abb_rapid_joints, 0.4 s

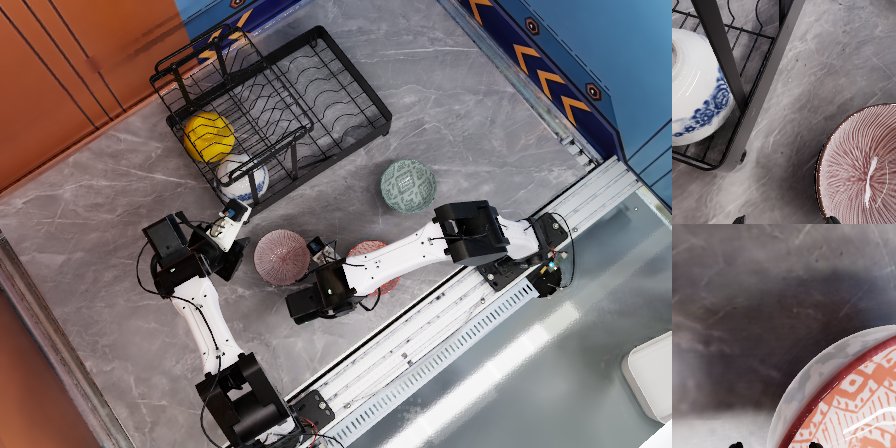R joints 71 123 94 -73 12 71, 151 23 46, 13 -26 -96, 1 -96 27, 24. L joints -6 94 68 -42 39 59, 346 160 144, 22 -66 -72, -95 -30 -1, 33. Camera -53 215 1426, 23 -17 -96, -60 -80 0
T_ROB_R: MoveAbsJ [71.0,123.4,94.5,-73.3,12.0,70.9], vmax, fine, tool0;
T_ROB_R: g_MoveTo 23.6;
T_ROB_L: MoveAbsJ [-6.2,94.4,67.6,-42.0,39.3,58.7], vmax, fine, tool0;
T_ROB_L: g_MoveTo 33.0;

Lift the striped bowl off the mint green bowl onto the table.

T_ROB_R: MoveAbsJ [71.4,122.7,99.4,-79.6,12.5,71.0], vmax, fine, tool0;
T_ROB_R: g_MoveTo 29.6;
T_ROB_L: MoveAbsJ [-13.5,96.3,76.7,-56.9,25.5,54.8], vmax, fine, tool0;
T_ROB_L: g_MoveTo 42.3;
